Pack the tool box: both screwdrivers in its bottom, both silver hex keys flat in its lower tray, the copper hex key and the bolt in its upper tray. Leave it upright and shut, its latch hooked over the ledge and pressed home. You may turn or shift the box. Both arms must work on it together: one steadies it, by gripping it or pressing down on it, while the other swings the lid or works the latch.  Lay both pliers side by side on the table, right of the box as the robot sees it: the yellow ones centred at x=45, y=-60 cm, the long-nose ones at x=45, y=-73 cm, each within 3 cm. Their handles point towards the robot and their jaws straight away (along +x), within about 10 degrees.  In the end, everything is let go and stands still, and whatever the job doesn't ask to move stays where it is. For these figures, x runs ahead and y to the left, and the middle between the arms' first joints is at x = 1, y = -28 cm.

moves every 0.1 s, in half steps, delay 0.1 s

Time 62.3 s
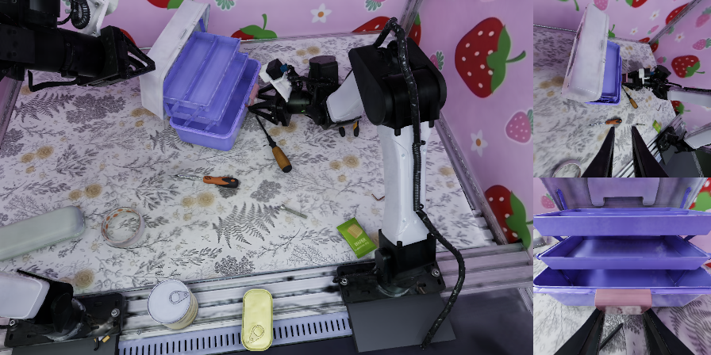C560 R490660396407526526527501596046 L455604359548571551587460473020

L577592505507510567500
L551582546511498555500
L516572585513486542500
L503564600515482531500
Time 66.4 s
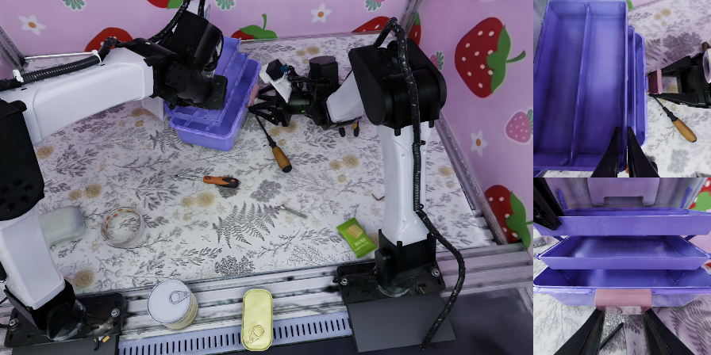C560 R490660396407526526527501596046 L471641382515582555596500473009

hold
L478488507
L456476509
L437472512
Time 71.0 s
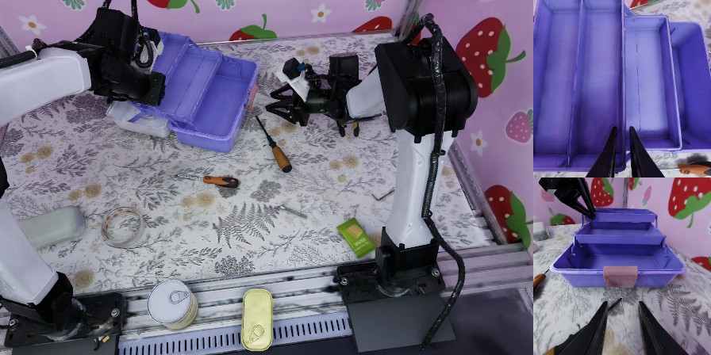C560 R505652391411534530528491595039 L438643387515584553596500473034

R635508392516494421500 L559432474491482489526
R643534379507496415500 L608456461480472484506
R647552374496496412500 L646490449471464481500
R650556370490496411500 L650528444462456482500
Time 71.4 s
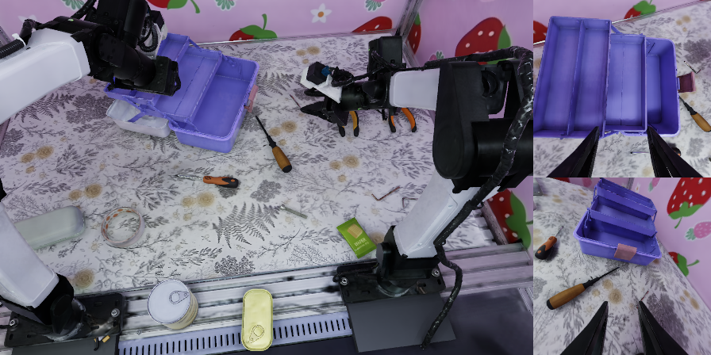C560 R526646379427558538521466592039 L454630383518584552597492478059

R651558369482496414500 L632564443458448487500
R652556366476496415500 L623572447459442491500
R652558366465498420500 L621572448466440496500
R651558365458500424500 L623570454470438498500
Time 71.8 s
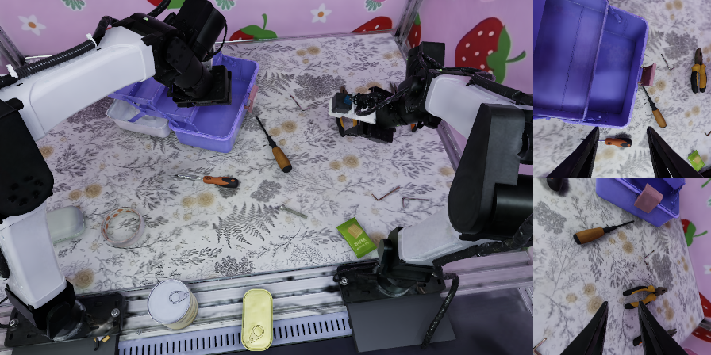C560 R549648365456581538508461592039 L479638374516591538599483499059

R650562363449506433500 L617582453475438502500
R646564361442510440500 L611594455476436504500
R641568361438512447500 L588606460481442507500
R638568363434514452500 L571610466482446509500
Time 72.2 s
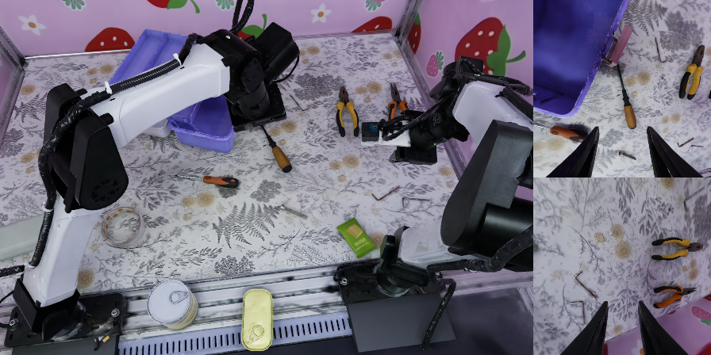C560 R572654350485596524507476597039 L502649367511594532595481524059

R598580389443510467500 L529606482488460510500
R557588415455504479500 L502598496492472510500
R523578443471498488500 L482582502495482510500
R512564464480498491500 L485572514500488507500
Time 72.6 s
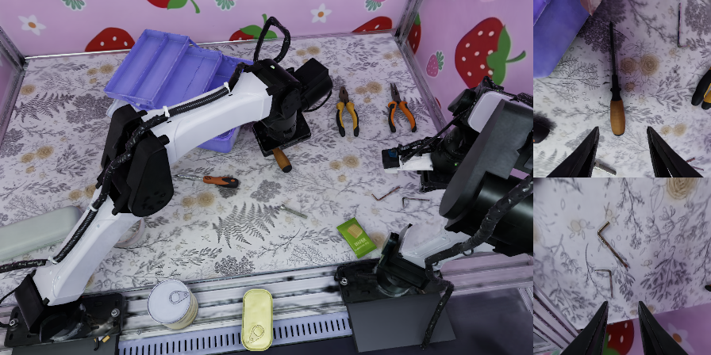C560 R584666339498600505510495599039 L508661363505596527591485538059

R509552477488500493500 L488572515500492507500
R508550478488500496500 L487576513500494507500
R504540476488500496500 L488564510498494508500
R503526475486500497500 L487552509498494508500
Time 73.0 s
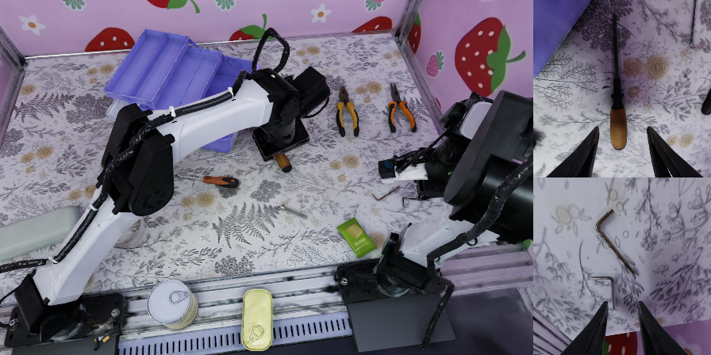C560 R585671339499600505509495599039 L508666364505596528591484539059

R502518473487502499500 L488540508500496507500
R498516471486502500500 L488532508500496507500
R497516469486502500500 L487532506498496508500
R496516467484502501500 L486532504499496510500
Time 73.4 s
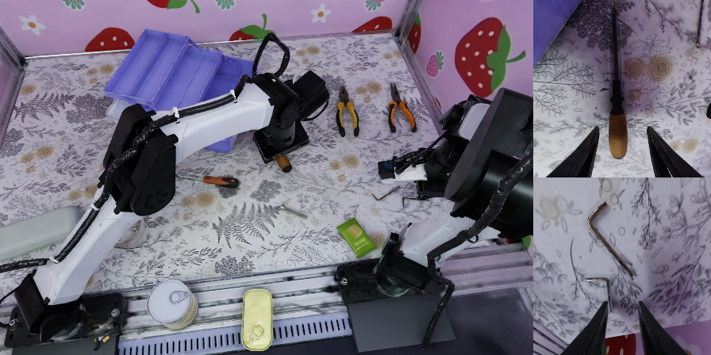C560 R585672340501600506509494599039 L508668365505596528590484539059

R497512469486500500500 L486528504498496508500
R498508478490500499500 L489516502499498506500
R497502485493500500500 L496502500
R498502489 L498496501
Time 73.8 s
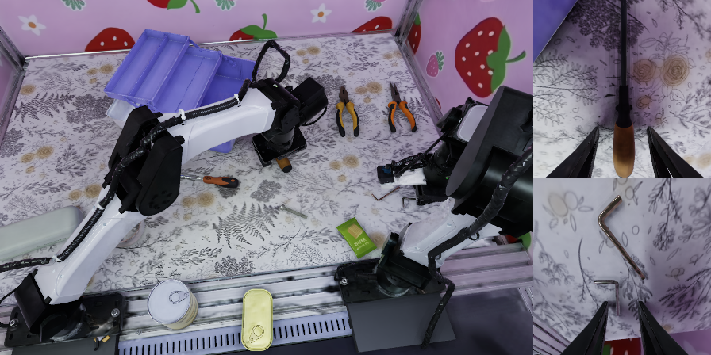C560 R585674337501600501509499600039 L507672365501596527590487541059

R497500495 L500496500
L502496499
hold
hold
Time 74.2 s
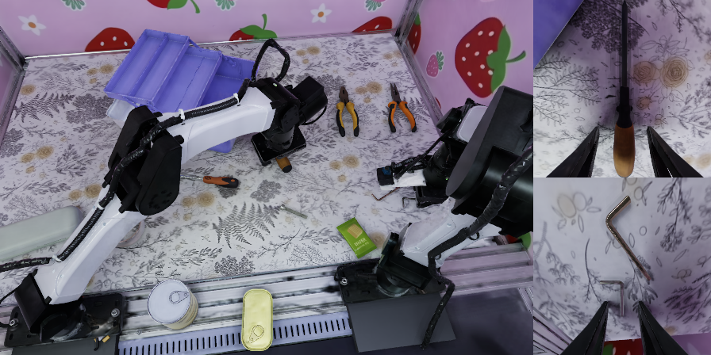C560 R585674336501600500509500600039 L506672366501596528590487541059

hold
L502498499500500500460
L502498499500500500460
L502500499500500500460
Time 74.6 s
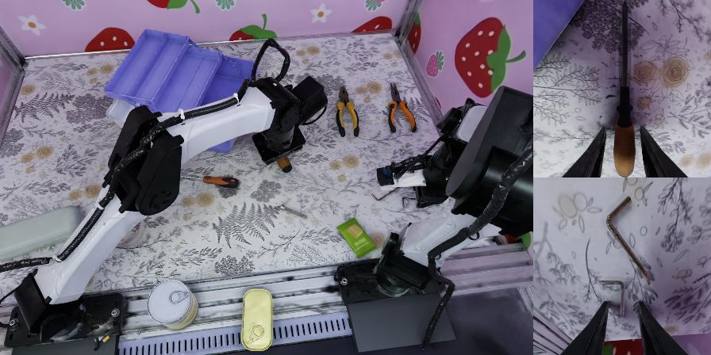C560 R585674336501600500509500600039 L507671366501596528590487541023

L501502497500500500477
L502502499500500500477
L500502500500500500477
L512492485
L524482468
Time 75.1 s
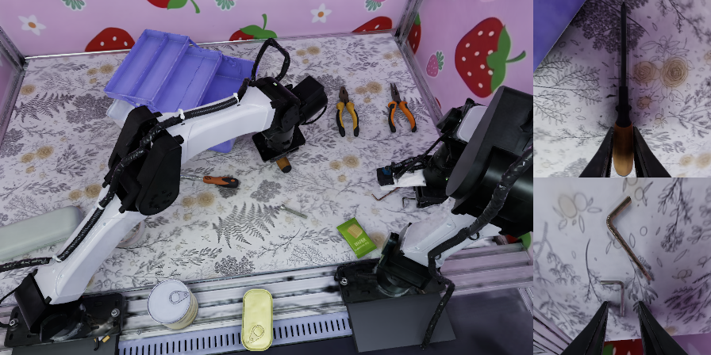C560 R585674336501600500509500600039 L506671365501596527590488541023

L527458461
L532436458
L519402471503500498490
L500382486505500497490
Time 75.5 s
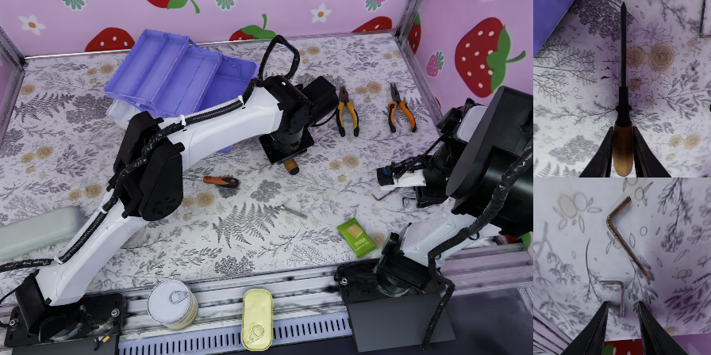C560 R585674336501600500509500600039 L513663360503596529590485540023

L472364501511504495490
L454352510515508493490
L413366539515526505490
L386370571516540514490
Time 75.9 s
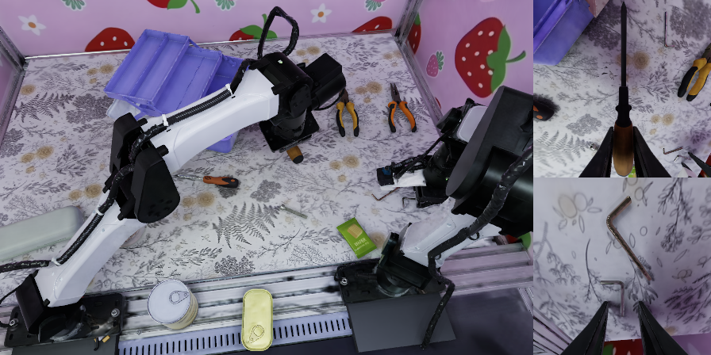C560 R585674336501600500509500600039 L509647361506595532591482537023

L363406593512552526490
L354446599507560536490
L365476587502566539490
L379488578501570538490
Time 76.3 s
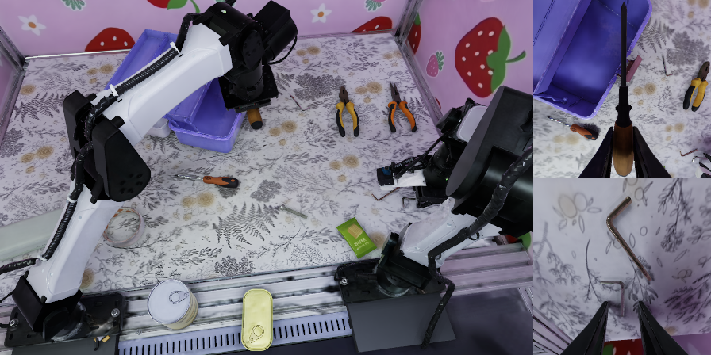C560 R585674336501600500509500600039 L488639376501594533598492521023

L405506563500564533490
L425522553498556527490
L460542533492542522490
L487550520490530514490
